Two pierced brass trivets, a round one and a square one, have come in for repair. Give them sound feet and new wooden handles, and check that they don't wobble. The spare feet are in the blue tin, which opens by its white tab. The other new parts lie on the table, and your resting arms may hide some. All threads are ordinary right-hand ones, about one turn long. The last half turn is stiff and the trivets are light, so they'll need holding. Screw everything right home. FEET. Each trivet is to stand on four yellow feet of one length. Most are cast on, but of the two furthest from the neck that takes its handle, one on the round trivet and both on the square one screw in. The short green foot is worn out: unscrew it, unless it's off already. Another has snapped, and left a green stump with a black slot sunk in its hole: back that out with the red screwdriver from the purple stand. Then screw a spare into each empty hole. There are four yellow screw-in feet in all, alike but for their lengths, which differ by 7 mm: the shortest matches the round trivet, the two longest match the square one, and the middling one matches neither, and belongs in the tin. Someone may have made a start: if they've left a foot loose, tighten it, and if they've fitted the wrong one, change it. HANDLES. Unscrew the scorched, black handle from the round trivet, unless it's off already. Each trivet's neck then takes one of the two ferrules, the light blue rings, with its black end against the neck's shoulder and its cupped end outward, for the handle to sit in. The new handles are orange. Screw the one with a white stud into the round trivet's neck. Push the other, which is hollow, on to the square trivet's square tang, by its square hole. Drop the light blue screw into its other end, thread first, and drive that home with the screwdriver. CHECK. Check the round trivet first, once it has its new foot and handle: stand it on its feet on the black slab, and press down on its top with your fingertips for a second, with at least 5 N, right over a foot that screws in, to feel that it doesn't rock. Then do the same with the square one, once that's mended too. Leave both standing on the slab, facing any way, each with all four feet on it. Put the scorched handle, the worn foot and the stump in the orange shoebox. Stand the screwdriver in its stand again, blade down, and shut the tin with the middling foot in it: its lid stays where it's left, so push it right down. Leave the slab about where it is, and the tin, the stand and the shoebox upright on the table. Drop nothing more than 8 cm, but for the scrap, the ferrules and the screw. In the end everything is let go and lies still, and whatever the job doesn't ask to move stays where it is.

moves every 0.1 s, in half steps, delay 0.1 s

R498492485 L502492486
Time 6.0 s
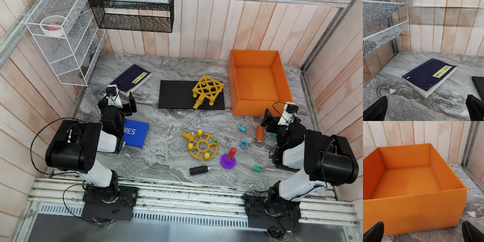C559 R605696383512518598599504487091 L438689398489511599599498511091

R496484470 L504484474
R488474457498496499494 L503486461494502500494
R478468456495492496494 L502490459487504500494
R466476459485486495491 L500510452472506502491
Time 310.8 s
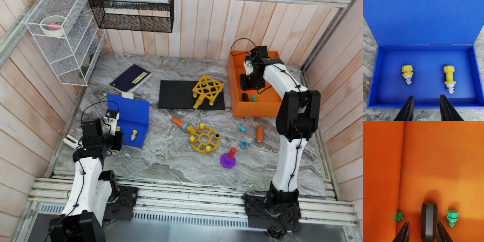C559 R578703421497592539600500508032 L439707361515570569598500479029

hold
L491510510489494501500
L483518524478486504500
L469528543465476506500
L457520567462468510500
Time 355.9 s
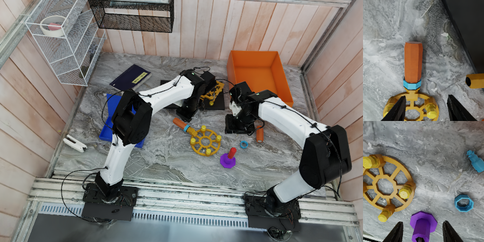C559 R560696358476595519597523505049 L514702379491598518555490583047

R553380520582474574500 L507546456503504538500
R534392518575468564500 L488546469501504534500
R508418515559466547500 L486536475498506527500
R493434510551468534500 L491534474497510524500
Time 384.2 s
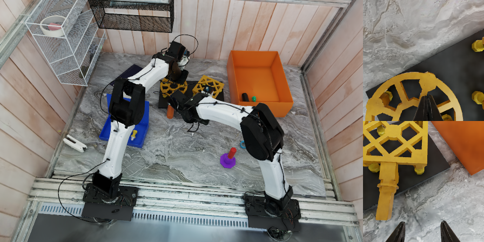C559 R529705388536573557587496450042 L503708435524586544588500452000

R510480503509506505500 L506504521509494497500
R509478505510506503500 L503508518507494496500
R511478505510506503500 L499516512505496497500
R509478505508504502500 L500524508
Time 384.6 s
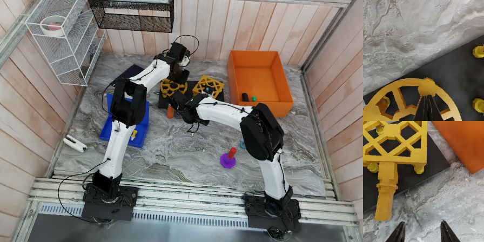C559 R529706388537573558586497449042 L504707437525585547589500454000

R507480504508504502500 L500530506
R505484504 L500530506
R506494502 L500528506
R504500501 L500530506
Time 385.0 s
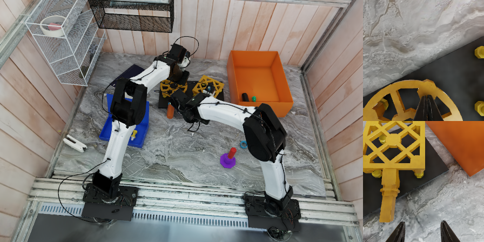C559 R530703388536572560585500448042 L504709437525584547589500454000

R504504501 L501532504
L501532504
L499536504
L498536501
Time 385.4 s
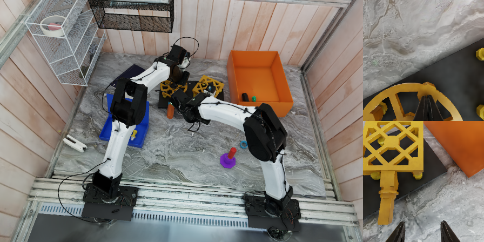C559 R531703388537571560585500447042 L504710438526583549589500454000

L496536499
L495536496
L495536496
L495536494
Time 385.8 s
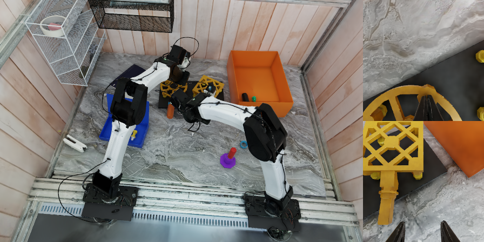C559 R531703388537571560585500447042 L505710439527582550589500454000

L494536492494498505500
L493534490493498504500
L489534486492498506500
L489534486490498505500
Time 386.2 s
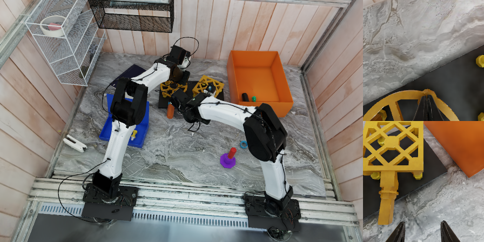C559 R531703388537571560585500447042 L505710440527581552589500454000

L490534485490498505500
L490534485490498507500
L491534483490500507500
L490534485490500507500
L488534484490498507500
L488534484490498507500
L488534484490498507500
L488534484490498507500
L488534484490500507500
L488536484490500507500
L488534484490500507500
L488536484490500507500
L488536484490500507500
L491536483490500507500
L491534483490500507500
L491536483490500507500
L488536484490500507500
L488534484490500507500
L488534484490500507500
L491536483490500507500
L491536483490500507500
L490534485490500507500
L488534484490500507500
L488536484490500507500
L490536485490500507500
L491534483490500507500
L491534483490500507500
L488534484490500507500
L488534484490500507500
L488536484490500507500
L491536483490500507500
L491536483490500507500
L486550475485500510500
L482562470480500511500
L479572465478500512500
L478580460475500514500
L478586456473500515500
L476590453473500515500
L476594453470500516500
L475598451470500516500
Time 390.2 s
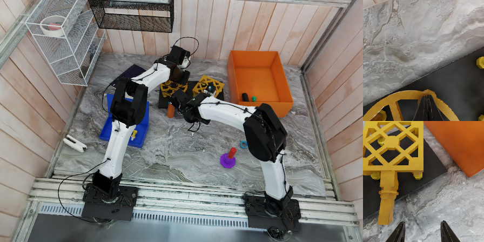C559 R531703388537571560585500448042 L505710440527580553589500455000

L472604448468500518500
L472608446466500517500
L472606446466500517500
L472606446466500517500
L472606446466500517500
L472606446466500517500
L472606446466500517500
L474606446468500518500
L475606445466500517500
L472606446466500517500
L472606446466500517500
L472606446466500517500
L475606445468500518500
L472606446466500517500
L472606446466500517500
L472606446466500517500
L475606445466500517500
L475606445466500517500
L472606446466500517500
L472606446466500517500
L472606446466500517500
L472606446466500517500
L472606446466500517500
L475606445466500517500
L475606445466500517500
L475606445466500517500
L472606446466500517500
L472606446466500517500
L472606446466500517500
L500500500500500500500
hold
L499506498
L497508495
L497508495
L491490489
L486472483
R490500505 L468436468
R480500513 L450402452
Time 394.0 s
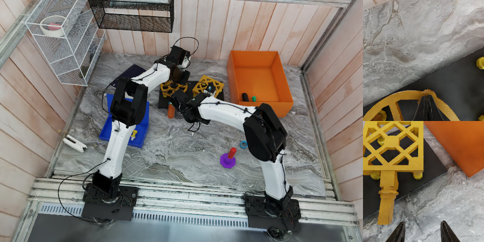C559 R531703388537571559585500448042 L505710439527580553589499455000

R460500528 L424364432510514488500
R447494539 L410326430529526471500
R449492539 L411294434552540457514
R456494531 L429266452574548447507
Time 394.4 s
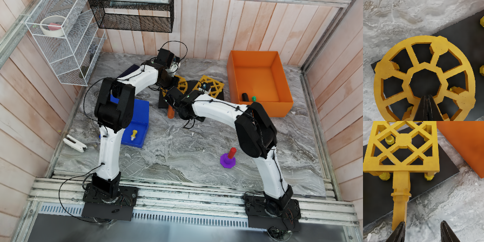C559 R524705395537571560585501447042 L487703423532583546588493452003

R473500521 L455272449588558449508
R485504516 L468292432591562454500
R499512512 L478312410595566461510
R504516516 L481320394598566466507
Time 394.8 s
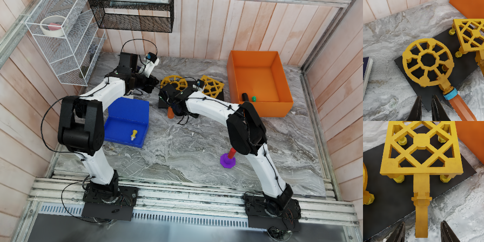C559 R520708398537571559585499447042 L475684411558558557575489434013

R504518516 L496332380602564474511
R504524516 L507340371604564479508
R505522512 L527362360606562485511
R503520509 L537382354607558490507
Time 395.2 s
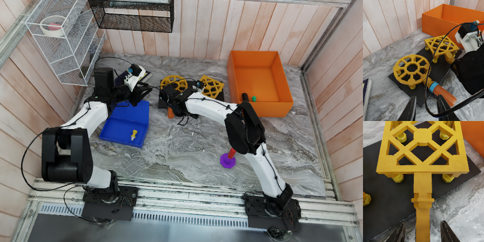C559 R521711399537572559585499447042 L472673392578529556557505418027

R502510507 L555404349610556495509
R500504506 L563418350613554498506
R501500504 L565424365610548501500
R501500504 L562428374606544502500
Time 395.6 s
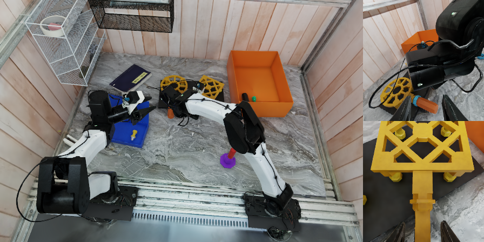C559 R521712400537572559585500448042 L480671370590508542537534414035

R503500505501500498460 L542428406591532502500
R503500505501500498460 L529434429577522502500
R503500505500500500482 L514440458558512500500
R501500504500500500486 L508448473544508498500
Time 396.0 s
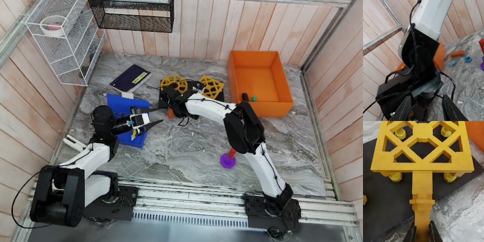C559 R521712400537572559585499448015 L485668359595498530526557422035

R501500504501500498486 L501454482534504499500
R501500502500500500486 L501458484528504498500
L502462486525504499500
L502462486523504499500
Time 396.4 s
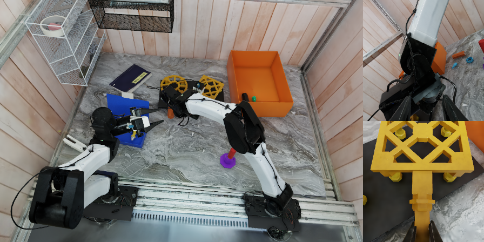C559 R521712400537572559585499448015 L486667358595496530526561425035

L501466488521504500500
L500474492515502500500
L501482496508502500500
L501488502
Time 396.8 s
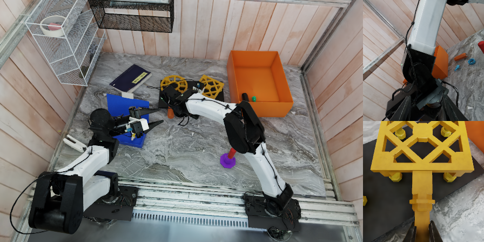C559 R521712400537572559585499448015 L486663356596494527524568431035

L501494504
hold
hold
hold
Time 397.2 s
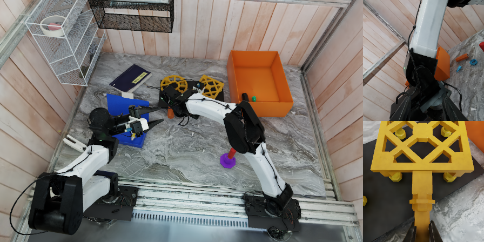C559 R521712400537572559585499448015 L486662356596493527524569432035

hold
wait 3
R504484499
R506470500
R509444497498502508490
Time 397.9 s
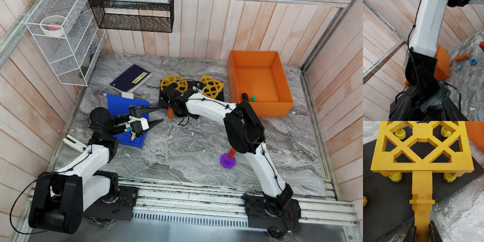C559 R521712400537572559585500448015 L486663357596494527524568431035

R508416494495502515490
R495394488489504538490
R487372481482506561490
R472354475479506579490
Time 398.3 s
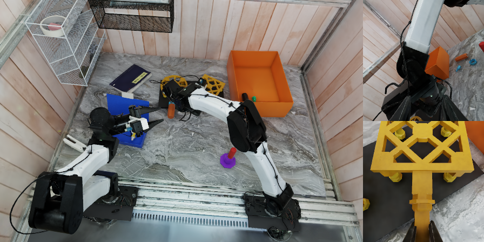C559 R522707401530580552584504446015 L486663357596494527524568431035

R462346468478506589490
R452346465481504592490
R447350459481502592490
R450356452482498591490
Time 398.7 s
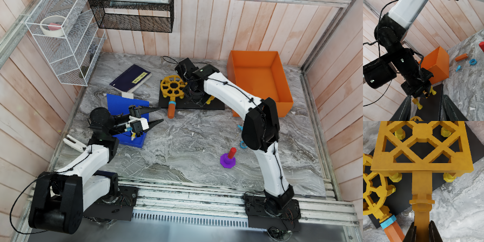C559 R519693398498593538574527439015 L486663357596494527524568431035

R449358445484496591490
R453364432486492590490
R460370424489490588490
R465374419491488589490
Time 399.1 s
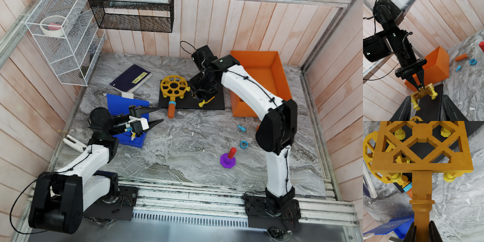C559 R517682390465591524560541431015 L486663357596494527524568431035

R470374418495486594490
R474374411498480599490
R476372403499476604490
R474372411505472597490 L507500504
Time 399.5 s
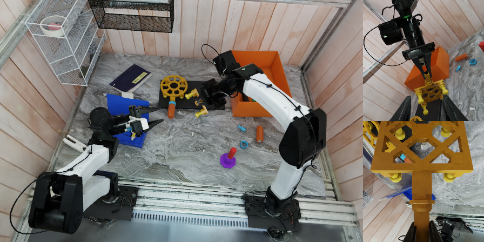C559 R520677376434574512542550424015 L486663357596494527524568431035

R472372419508470592490 L516502509
R470380439515470575490 L534506520
R472390452517474561490 L549508531
R475402465522478546490 L557506540506494500500
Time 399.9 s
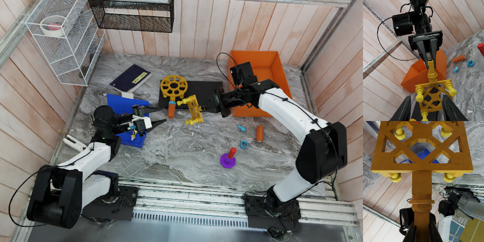C559 R520671368415552505530556423015 L491665358597496524521565427035

R479412473521482533490 L558502544511492499500
R484420477521486527490 L550496542513490498500
R485424479522488525490 L543494538516490496500
R487426480522488523490 L527490529516490496500
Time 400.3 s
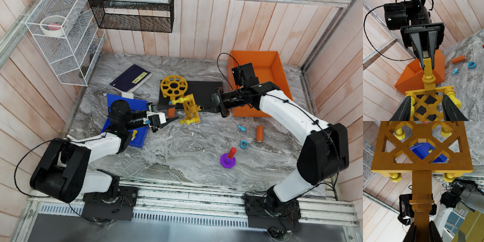C559 R519669367412547503529558424015 L501668364597497524520564426035

R487428480520488523490 L517486522514492496500
R489434480520490518490 L507484512514494496500
R492452485514492515490 L502484507511496497500
R494476492508496509490 L501488502511496497500
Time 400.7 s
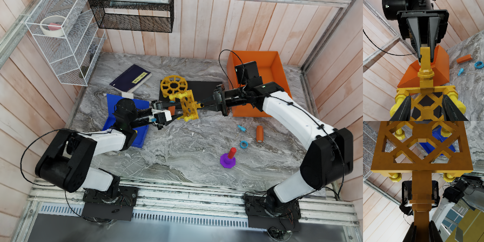C559 R518660365408539504526567430015 L503668366596496526523565428035

R496496499 L499490502509498498500
R498506501 L500490500509498498500
R499508502 L500492500509498498500
R499506502 L500492500507498498500
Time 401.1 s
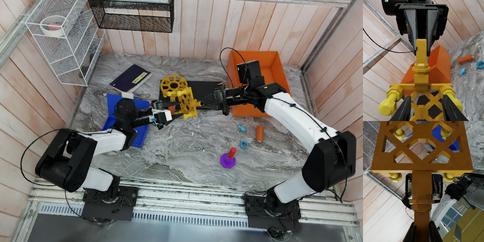C559 R517659365407537503525568431015 L503667366596495527523566429035

R499506502 L500494500
R499506502
R499506502
R499506502
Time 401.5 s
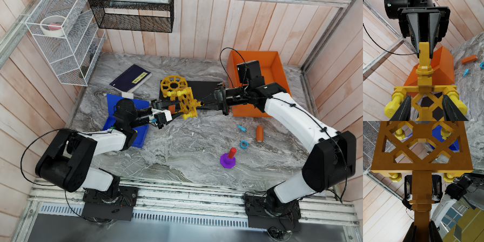C559 R517659365407537503525568431015 L503666366596493528525568431035

R499506502 L500504500
R499506502 L500504500
R499506502 L500504500
R499506502 L500504500
R499506502 L500504500
R499504502 L500504500
R499504502
hold
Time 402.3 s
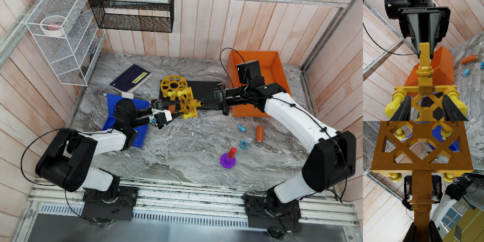C559 R517659365407538504525568431015 L503666366596493528524568431035

hold
hold
hold
hold
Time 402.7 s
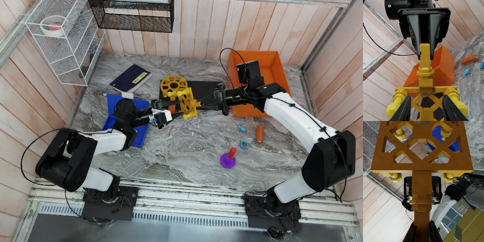C559 R517660365408538503525568431015 L503666366596493528524568431035

hold
L511504505
L524506511
L534504518501502498500
L537490523
L525480520508498494500
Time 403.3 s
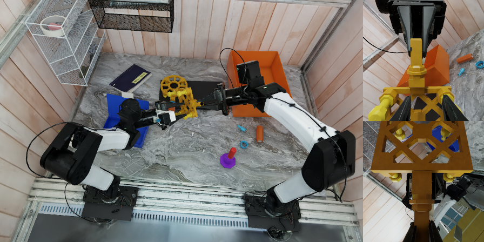C559 R517660365408538504525567431015 L508670368597497526522565428035

L516476515508498494500
L513480514507498496500
L516482515506498495500
L518484516506498495500
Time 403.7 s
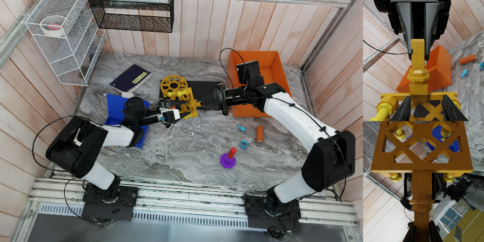C559 R517660365408538504525567430015 L510670369596495526523566428035

L513484512506498495500
R499496498 L514486510505500497495
R497494495 L516484511505500497495
R497494495 L520486510505502497493
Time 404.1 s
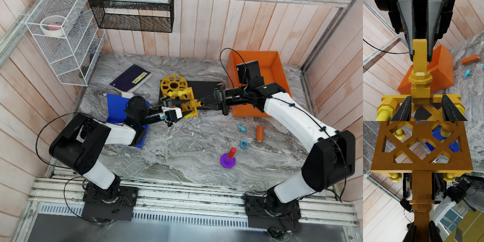C559 R518660366408539505525567430015 L511670371596495528524566429031

R496494493 L524488509505502497495
R495494490499494504490 L521488506505502497500
R491492487499492504490 L518488501
R489492486499492504490 L515486498504504499500
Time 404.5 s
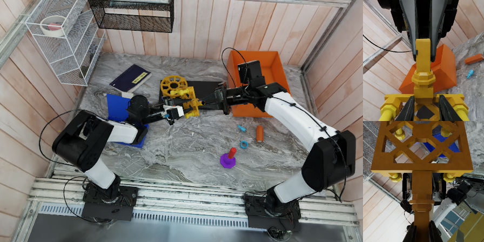C559 R519661367409540507524567430015 L512670373596494529525567430027

R489492486499492504490 L515486498504504499500
R489492486499492504490 L515486498504504499473
R489492486499492504490 L515486498504504499473
R489490486501492504490 L514486496505504497489
